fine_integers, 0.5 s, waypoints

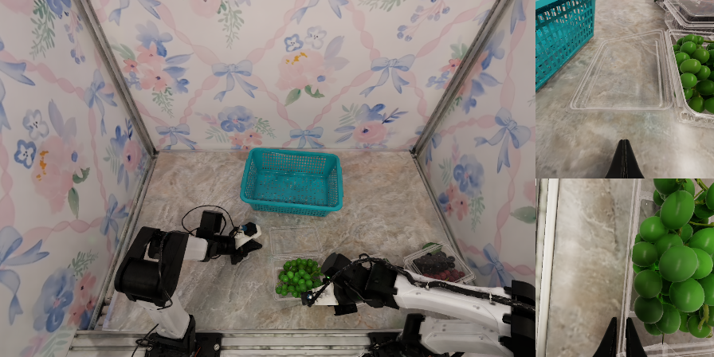R 119 -89 49, 14 34 -93, 97 15 20, 7. L 282 110 37, 18 -87 -46, -98 -20 0, 0. Camera -122 78 888, 63 0 -78, 0 -100 0
11851,-8899,4879,-19053,-22954,-5462,687,28215,11022,3691,17395,-14106,10494,0

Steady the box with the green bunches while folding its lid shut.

11762,-9098,4688,-19112,-23058,-5162,0,27079,7102,1146,17582,-13639,10814,0
